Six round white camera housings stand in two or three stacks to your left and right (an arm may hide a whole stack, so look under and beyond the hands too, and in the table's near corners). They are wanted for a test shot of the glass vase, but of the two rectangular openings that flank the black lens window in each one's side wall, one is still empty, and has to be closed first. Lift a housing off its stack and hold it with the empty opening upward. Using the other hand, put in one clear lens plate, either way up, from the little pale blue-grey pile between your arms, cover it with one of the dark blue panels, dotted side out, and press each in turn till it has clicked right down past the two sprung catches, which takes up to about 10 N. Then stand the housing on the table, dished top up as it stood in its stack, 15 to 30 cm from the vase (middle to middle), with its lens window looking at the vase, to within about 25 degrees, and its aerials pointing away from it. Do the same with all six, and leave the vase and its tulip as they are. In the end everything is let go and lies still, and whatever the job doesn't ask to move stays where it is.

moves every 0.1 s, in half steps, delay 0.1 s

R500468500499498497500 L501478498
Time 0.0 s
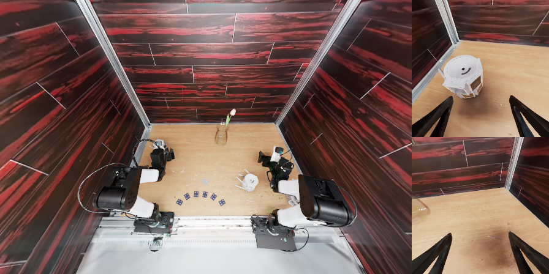C551 R601675355508527596599510489094 L429683365481545587598502521094

R500436500499496497500 L503454499497502501500
R494424498496484488500 L511436494493504501500
R493430497491470479500 L520430493490508503500
R484470487479460472500 L537450478479512504500
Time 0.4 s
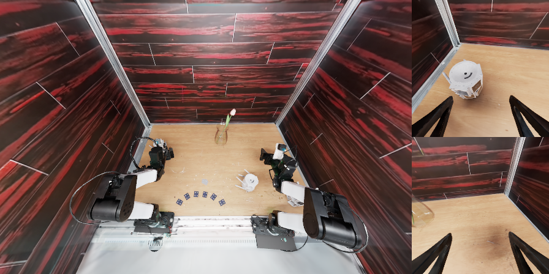C551 R601662355506523597600505493094 L430673365482543588598502519094

R473496476471454471500 L546478461465516505500
R460500471472450469500 L555500449458516507500
R457494467476448469500 L558508444458516509500
R456490465479448468500 L559514440458516509460
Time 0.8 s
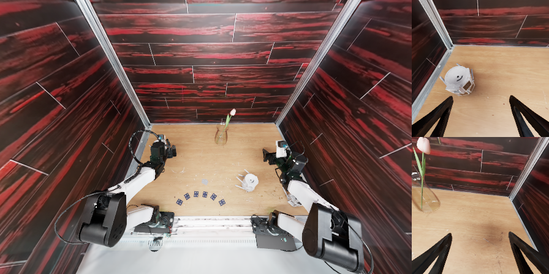C551 R599660352492534594599489513094 L440668360490554584600506508094

R458490461479448468500 L553514439459512509460
R456492458479448468500 L550508441462510508477
R457492457481448468500 L548506442464510509500
R456494454480448470500 L548506442464510509500
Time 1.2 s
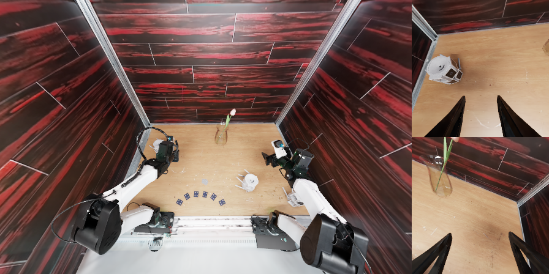C551 R594658348478545587590475536094 L452669352497568573599509495052

R457494452480448470500 L546506441466508510500
R456494450480448470500 L548510442466508510500
R457494448482448471500 L545516443463508511500
R455498445480450470500 L545518443463508511500
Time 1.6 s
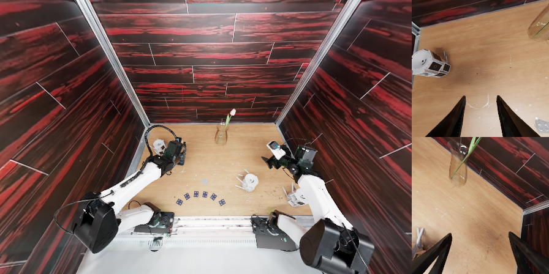C551 R590656343469556577574464557094 L463669345502578562598510484052

R455500447479448472500 L545516443465510512500
R455502447477448471500 L548516442465510512500
R457504446477450471500 L548518442463510511500
R459506442475452470500 L549518442464510509500
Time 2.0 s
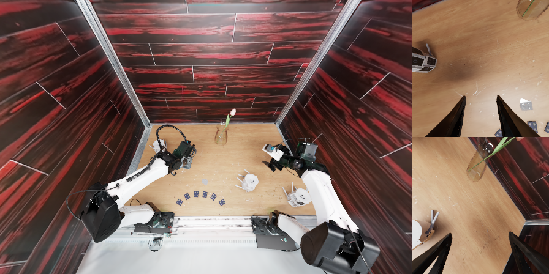C551 R585654338462567564552458574094 L473671337503587549596511473052

R461506441475454470500 L548518442464512509500
R465506443475454470500 L548518440464512509500
R468508441476454469500 L550520441463512511500
R470508440474454468500 L550522441463512511500
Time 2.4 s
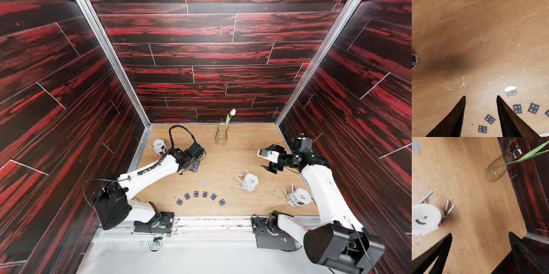C551 R579653333461578550527458587094 L483673330505594535592509463052

R471508439474456468500 L548524440463512511500
R473508439474456468500 L546524441463512511500
R476508438475456466500 L546524441463512511500
R477508439475458466500 L540530445465512512500
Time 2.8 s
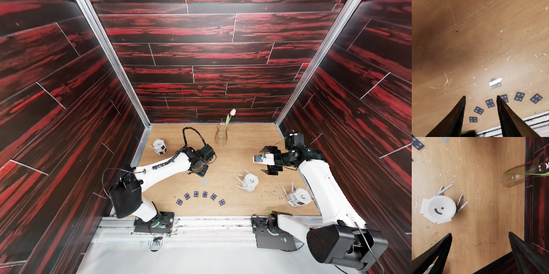C551 R574654327465587535499462593094 L494677323505598520588505453052

R479508440475458466500 L535536447465512512500
R481510440475458466500 L523540455469510511500
R484510439473460465500 L515538463475510509500
R486514440474460463500 L505536472479508509500
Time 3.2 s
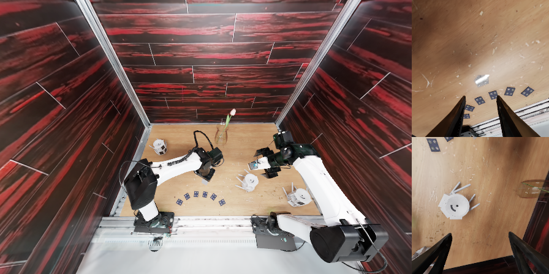C551 R569655321474594521472471592094 L500683317503600506585501448052

R487514441474460463500 L501534481484506507500
R497510454479472472500 L499524487489504506500
R504512458480476475500 L496514490493504506500
R506512464482478475500 L493508491495504507500
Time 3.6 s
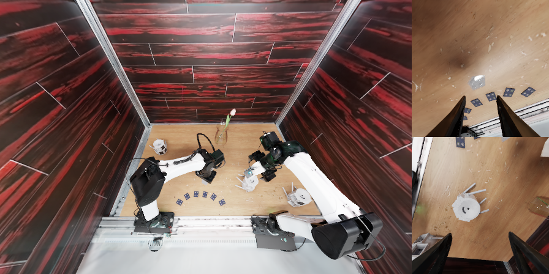C551 R565657317485598511453483587094 L501686316502600502584499446052

R502514464481476477500 L489506489495502507500
R503510467483482482500 L489506489494502508500
R508510471485486485500 L489506489494502508500
R510510471486488486500 L489506491494502508500
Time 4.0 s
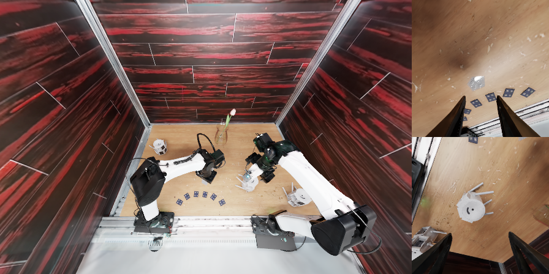C551 R564659315492599508444489582094 L501687316502600502584499446052

R510516471485486485500 L490504494495502507500
R508520471483486484500 L493500497
R510520471482488486500 L498496499
R510516471483492489500
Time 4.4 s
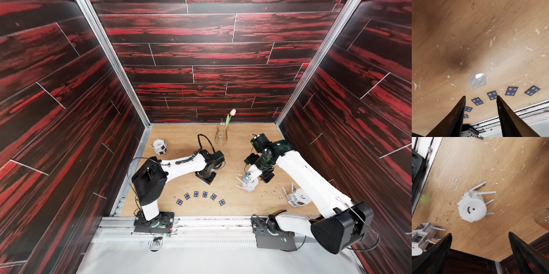C551 R564661315497600506439493579094 L500688315499600499583501445052

R511512472486494492500
R511508472485496494500
R510508471487496495500
R509506473487498495500
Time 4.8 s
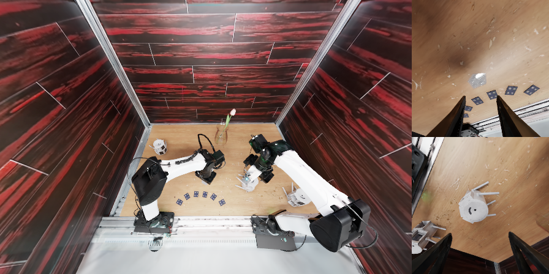C551 R564662315498600505437495578094 L500687315499600499583501445052

R509506473487498495500
R508504475487498495500
R506504481489498495500
R503502486493498497500
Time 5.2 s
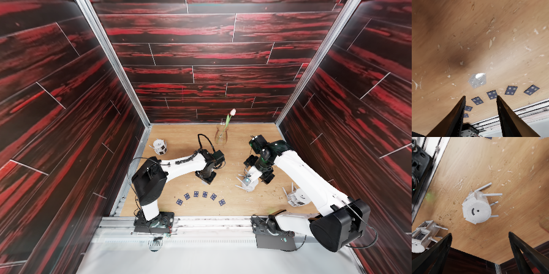C551 R565662313500600501437499578094 L500687315499600499583501445052

R501502492
hold
hold
hold
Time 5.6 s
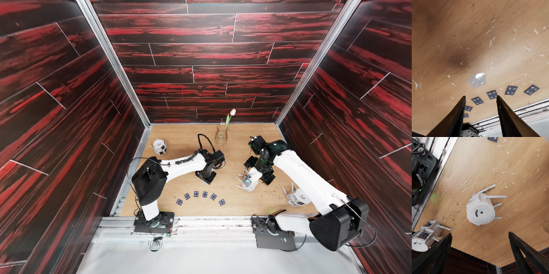C551 R565663311501600499436501577094 L500687315499600499583501445052

hold
R501522509502502501500 L496510498501486498467
R504544517502504501500 L491520496501472498467
R504562521502506501500 L487530495500460500483
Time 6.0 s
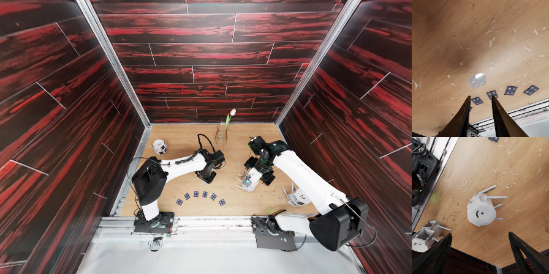C551 R566665311501600497436503577094 L500688315499600500585500447020

R504566528506508502500 L483532493500454500500
R503554529509508504500 L486530497503450499500
R499540530511506505500 L486530498503448497500
R497530529511504505500 L484528498503446497500
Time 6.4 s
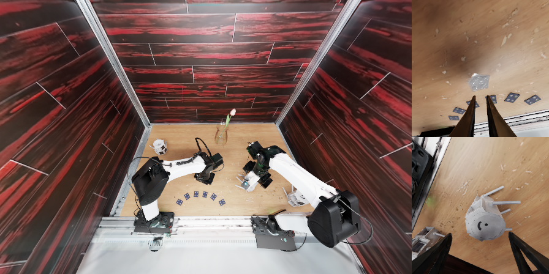C551 R567675311502600496438505578094 L498693313498600498594501466019

R496528524509504504500 L485526500503446497500
R498532521507504503500 L490524504503458497500
R499534519507504503500 L495524507504472495500
R497524518507504503500 L495518507503482497500
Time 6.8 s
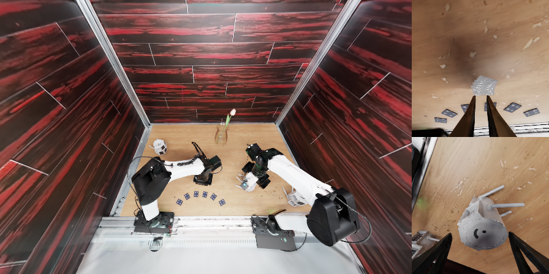C551 R567680312502600497438504578094 L497697312499600498599501484019

R498522516507504503500 L493520506503488497500
R498520516507504503500 L491524505503490499500
R499522513506504502500 L491526505503492499500
R499516513506504502500 L491524507502494501500
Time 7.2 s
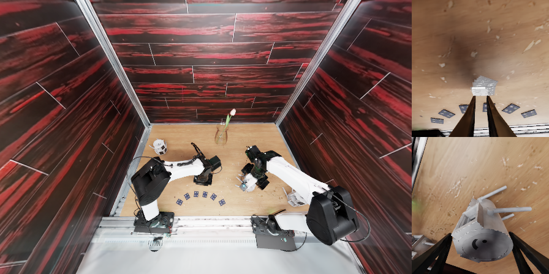C551 R567684312502600497438503578094 L497697312500600497599500486019

R498514514506504502500 L491526507502494501500
R498516514506504502500 L491522507504494502500
R499518513 L490516504504494502500
R500518511 L490514504504494502500
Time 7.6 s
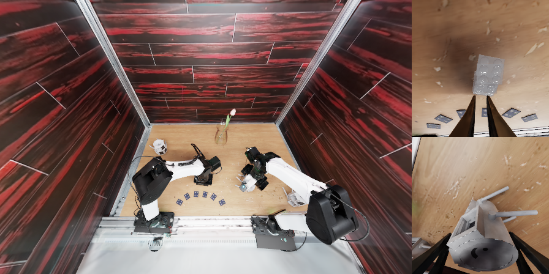C551 R567686312502600498438503578094 L497699313501600498599499486019

R499512513506502502500 L488514504503494503500
R499506513506502502500 L488514504503494503500
R498502514506504502500 L488514504503494503500
R499502513 L488514504503496503500
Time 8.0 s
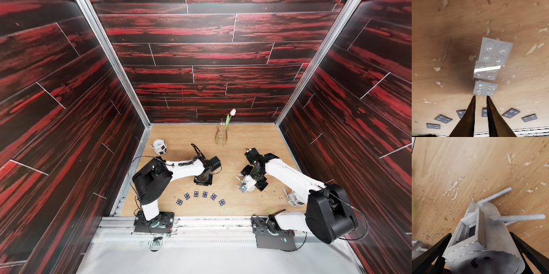C551 R567687312501600498438502578094 L497699313501600498599499487019

R499502513 L488514504
R500502511 L488514504
R501500509 L488514504
R500500504 L488514504
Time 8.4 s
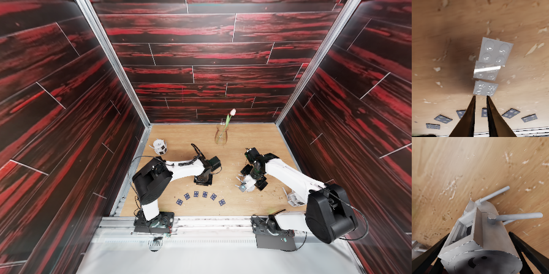C551 R567687313501600500438501579094 L497699313501600498599499487019

L488514504
L488514504
L486514503
L486514503
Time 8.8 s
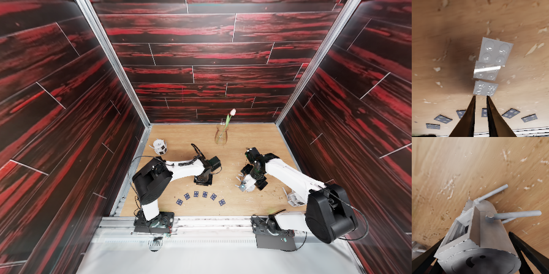C551 R567687313501600500439500579094 L497699313501600498599499487019

L486498503
L486482503
L488476504
L488470504
L490470504
L493472506
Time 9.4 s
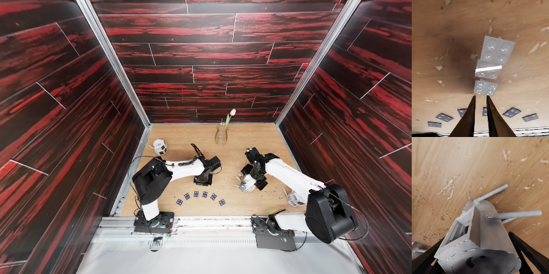C551 R567687313501600500439500579094 L496699312499600497599500487019

L495474507505496498500
L497478507505496498500
L497480507505496498532
L497486507503496497532
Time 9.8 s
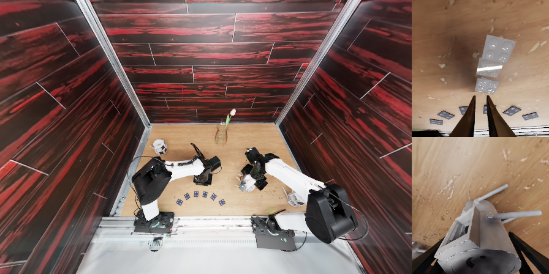C551 R567687313501600500439500579094 L496697312499600498599500487035

L498492506503498499517
L498496504
L499496502
L499496502
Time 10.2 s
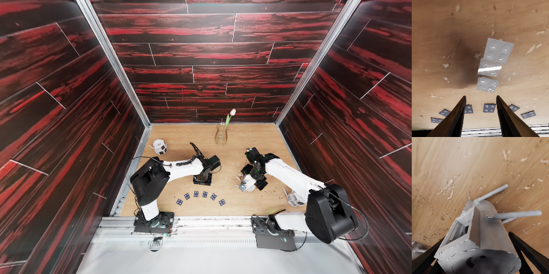C551 R567687313501600500439500579094 L496697313500600499599500488051

L499496502
L499496502
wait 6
L506504507500510500500
L512508513500520500500
L512508513500520500500
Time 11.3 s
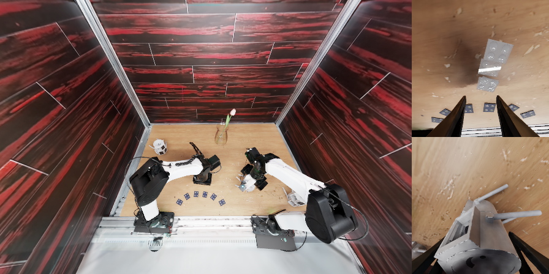C551 R567687313501600500439500579094 L497696314501600500599499486051

L512514513499524502500
L510522508496526505500
L509526510496528505500
L506528507496522505500
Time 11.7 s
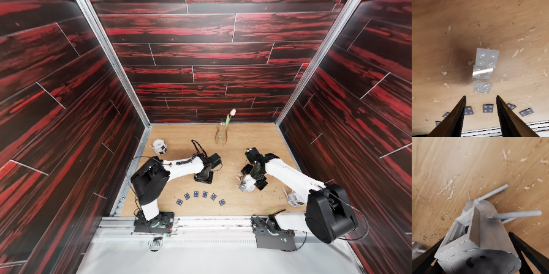C551 R567687313501600500439500579094 L499695316502600501597498477051

L502530501496514505500
L501530498497510503500
L503530499497508503500
L503528499497506501500
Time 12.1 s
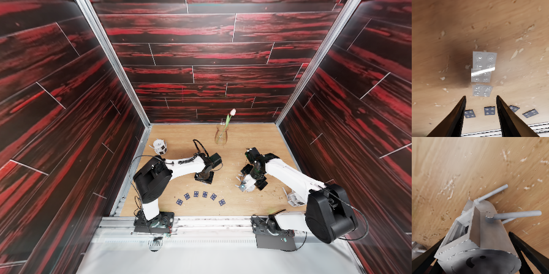C551 R567687313501600500439500579094 L499696317501600500596499473051

L501528498497506503500
L499528497497504503500
L497528497496504505500
L498528495496504505500
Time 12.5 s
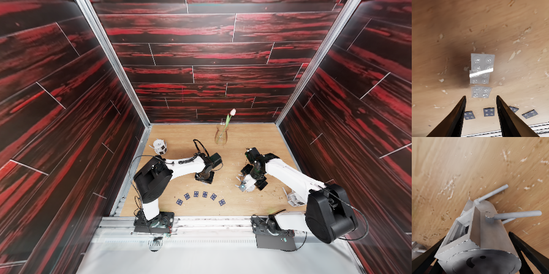C551 R567687313501600500439500579094 L499697317502600501596498473051

L498526495496504505500
L498522495497504503500
L497512497
L497506497
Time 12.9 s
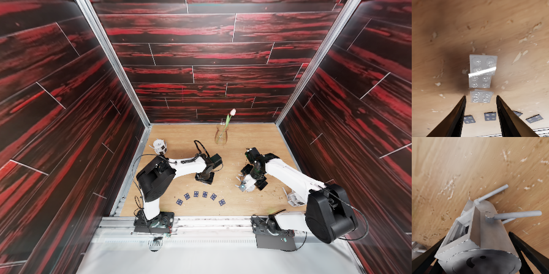C551 R567687313501600500439500579094 L499699317500600499596500471051

L499504497
hold
hold
hold
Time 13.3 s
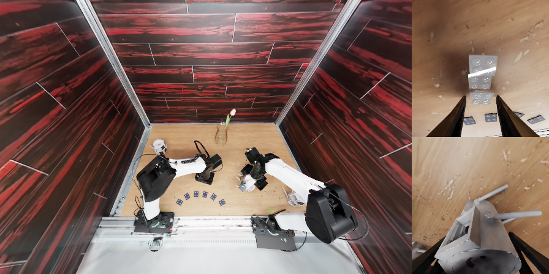C551 R567687313501600500439500579094 L499700317500600499596500471051

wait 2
R499500502500500500460 L501500498500500500475
R499500502500500500460 L501500498500500500475
R499500502500500500460 L501500498500500500487
R498500504500500500460 L501500498500500500494
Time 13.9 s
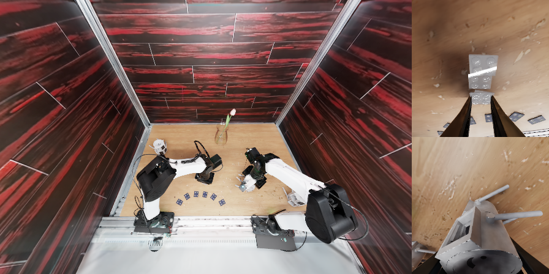C551 R567687313501600499439501579072 L499700316500600499596500471032

R498500504500500500460 L501500498500500500495
R498500504500500500460 L501500498500500500495
L501500498500500500505
L500500500
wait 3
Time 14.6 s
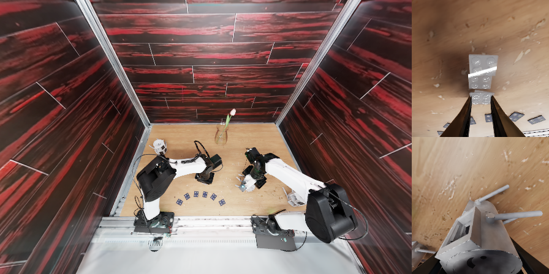C551 R567687313501600499439501579072 L499700316500600499596500471032

hold
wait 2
R490466503 L500478500
R484430502 L499458502502496501500
R457424504 L498444506
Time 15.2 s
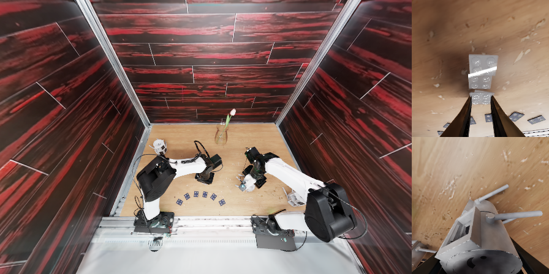C551 R566684314501600499439501580072 L498700316499600499596500471032

R436438498 L500430511505494498500
R425460487 L502424516506494496500
R449478483493504497490 L501434513507494494500
R448482494494508498490 L497432518508492497500
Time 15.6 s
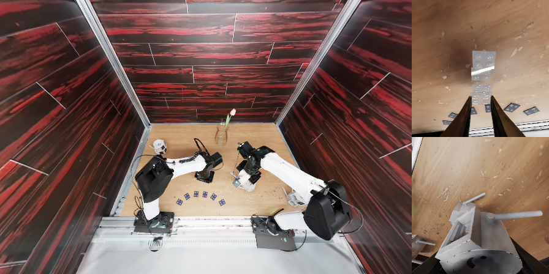C551 R554677316500600501436499577072 L499693317499600499596501471032

R439484501498508499490 L494428519508490497500
R423484509500508500490 L494418526510488497500
R444486505500506500490 L497430523510490496500
R462488504507520509490 L492422525510490496500
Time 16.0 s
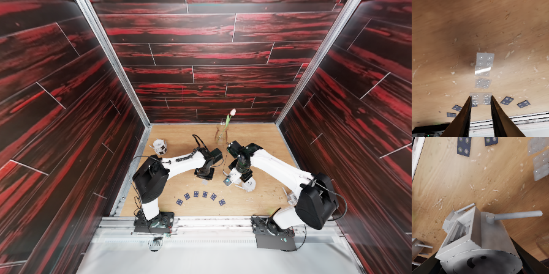C551 R543676317500600500437500578072 L499687319499600500597501474032

R473488502512532518490 L488414530510488497500
R467488506517540526490 L485398541512486496500
R459486509521542534490 L484390545512484496500
R451482514523542540490 L479392541512484498500
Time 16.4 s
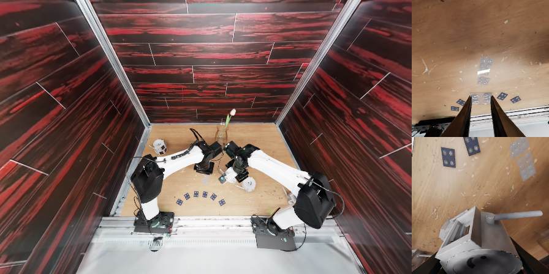C551 R540676318493600505451493587072 L498677325501600503598500479032

R445482519522542541490 L476396538511486500500
R443482522520542545490 L473402539509486499500
R440480525520542547490 L471410540508486501500
R439478527518540551490 L470420542507486503500
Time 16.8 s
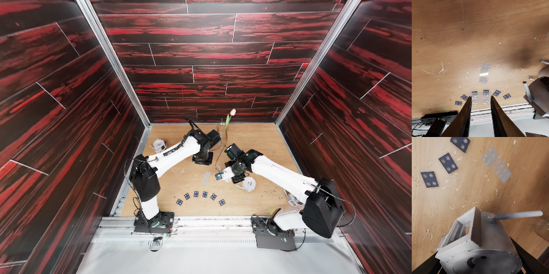C551 R534677319480597514472480594072 L497662332504600509599497486032

R437474528517540554490 L470430542504488506500
R435470532516538556490 L472452542504490506500
R432468535515536558490 L472468542505490504500
R429464536514532562490 L473486534505492504500
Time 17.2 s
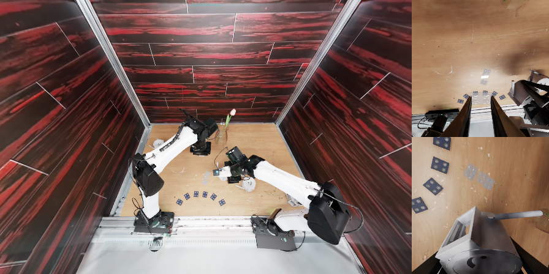C551 R529679321465591523495474597072 L494654340503599511600498492032

R428462538513530564490 L479494530505494504500
R428458538511528567490 L488504525
R427452541511526569490 L493510523
R426448543508524570490 L497506518
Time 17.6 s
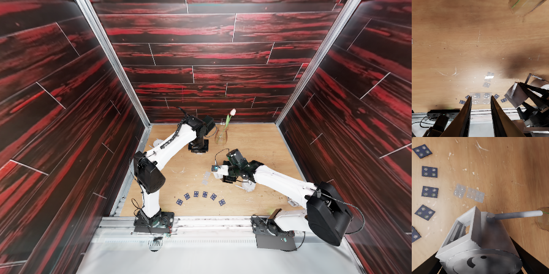C551 R522681324449581528516477596072 L492655343501599511600499495032

R425446545508522570490 L497502514
R426450548504518571490 L497498512
R431456547499516571490 L498496510
R433454548497512570490 L496496509
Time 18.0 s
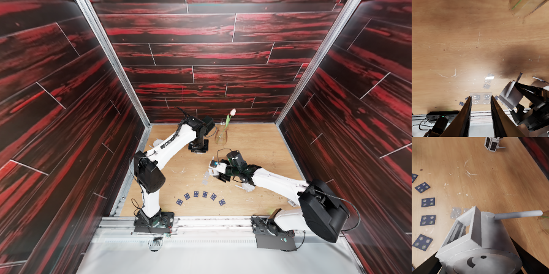C551 R513680328433567532532487594072 L492656344502599512600499495032

R433446548496508572490 L494496508
R434440546496504572490 L495496507
R434438544496500572490 L496496505
R437436543495496571490 L499496502
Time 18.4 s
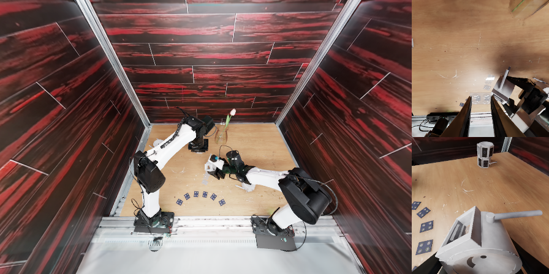C551 R506682334419551530538506592072 L491656345501599513600500495032

R438434541493492571490
R439428544492488568490
R435416549494484569490
R450410538504488554490
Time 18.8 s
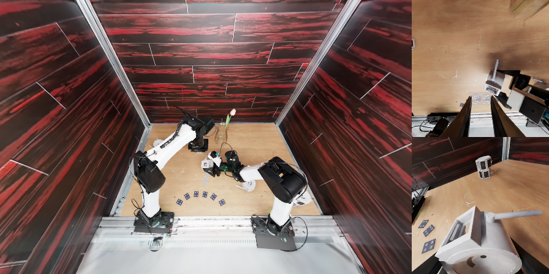C551 R498685339408533523533530590072 L491656345501599513600500495032

R459416531504486549490
R467424523504484543490
R467436528501484539490
R476444521504488532490
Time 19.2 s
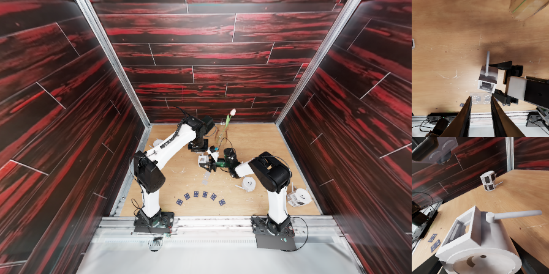C551 R493681344403519516522541589072 L491656345501599513600500495032

R481444516506488528490
R483444515507488525490
R484448519507488525490
R486452518506490522490
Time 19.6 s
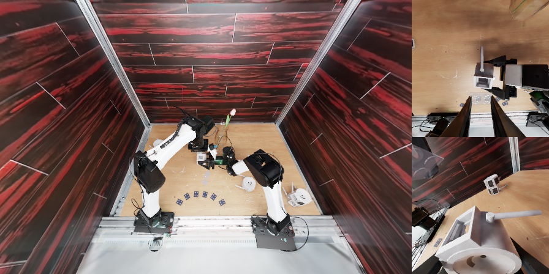C551 R490680346401511509514547587072 L491656345501599513600500495032

R487456516506490522490
R488458513507492520490
R494458510510494517490
R497458507512498513490
